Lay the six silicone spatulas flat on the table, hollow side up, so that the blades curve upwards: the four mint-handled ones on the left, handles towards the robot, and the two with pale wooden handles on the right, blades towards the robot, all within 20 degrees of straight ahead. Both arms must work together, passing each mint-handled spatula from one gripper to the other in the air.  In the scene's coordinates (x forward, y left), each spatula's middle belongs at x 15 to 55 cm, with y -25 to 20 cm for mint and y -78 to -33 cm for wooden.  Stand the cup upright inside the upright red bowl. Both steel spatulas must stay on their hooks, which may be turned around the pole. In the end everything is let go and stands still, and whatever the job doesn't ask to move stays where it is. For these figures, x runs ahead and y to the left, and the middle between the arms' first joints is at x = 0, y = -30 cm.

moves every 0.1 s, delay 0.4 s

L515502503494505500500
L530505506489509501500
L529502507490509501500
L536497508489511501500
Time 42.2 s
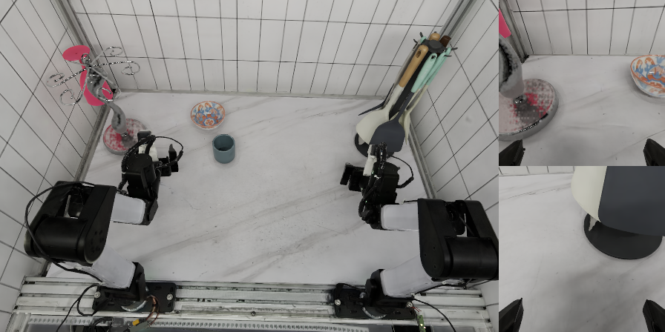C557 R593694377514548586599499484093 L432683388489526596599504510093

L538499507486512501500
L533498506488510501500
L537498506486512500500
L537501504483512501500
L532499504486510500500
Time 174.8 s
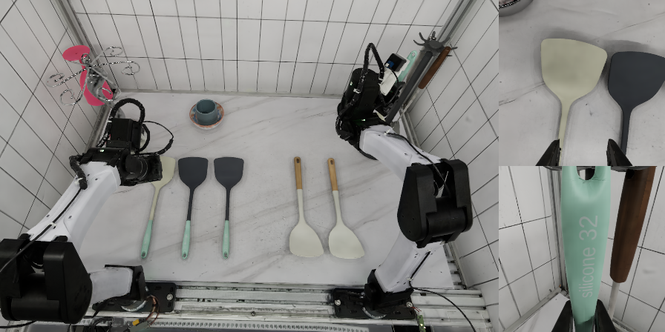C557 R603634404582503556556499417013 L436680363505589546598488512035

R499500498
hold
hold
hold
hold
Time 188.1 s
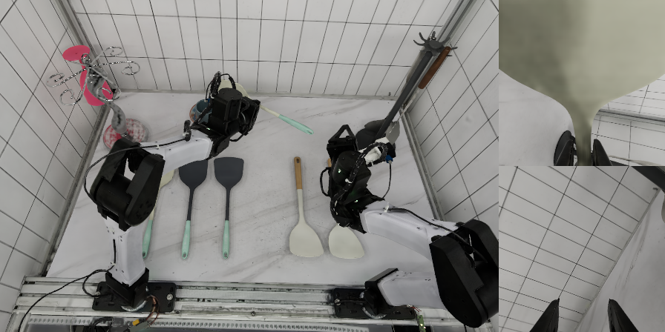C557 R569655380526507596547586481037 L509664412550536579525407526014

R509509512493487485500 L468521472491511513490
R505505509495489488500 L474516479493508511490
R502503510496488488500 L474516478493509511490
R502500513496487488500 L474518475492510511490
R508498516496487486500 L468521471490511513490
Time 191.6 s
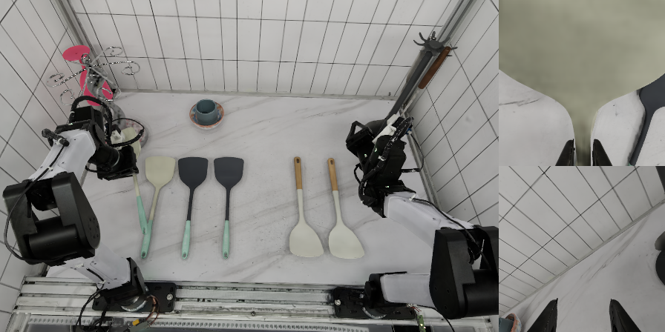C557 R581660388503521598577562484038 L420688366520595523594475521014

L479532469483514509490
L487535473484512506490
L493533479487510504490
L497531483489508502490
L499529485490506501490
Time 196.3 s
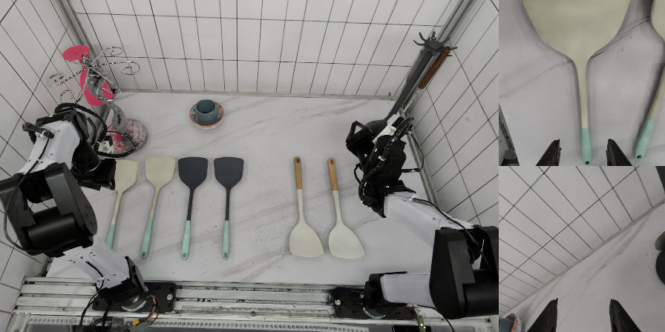C557 R581660388503521598576562484038 L404687353501600497600499498035

L499499502
hold
hold
hold
hold
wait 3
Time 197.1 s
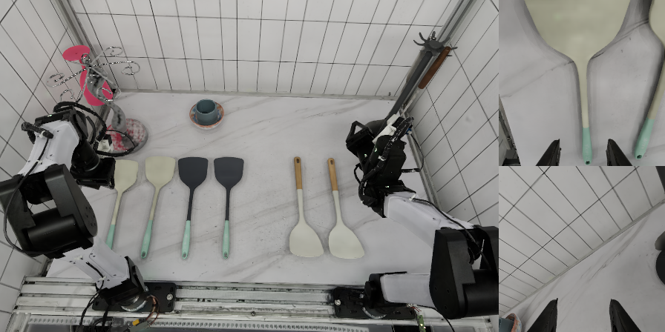C557 R581660388503521598576562484038 L403686353500600498600500498035

hold
hold
hold
hold
hold
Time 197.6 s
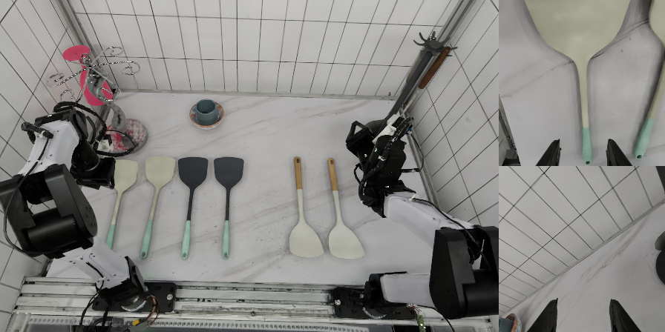C557 R581660388503521598576562484038 L403686353500600498600500498035

done
